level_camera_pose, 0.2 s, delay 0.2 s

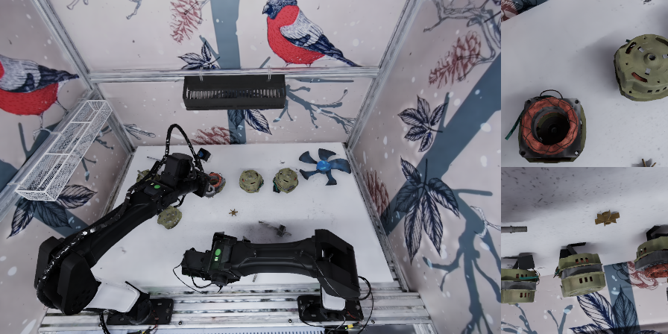R -64 718 301, 6 65 76, -97 -13 19, 64. L -162 658 497, 36 63 68, 86 5 -51, 7. Camera 880, -1 77 64, 100 1 0
R484680325506565576403487519064 L459665374536563568586505449007

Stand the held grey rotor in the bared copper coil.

R484680325506565576403487519065 L455657379527552581592511463000
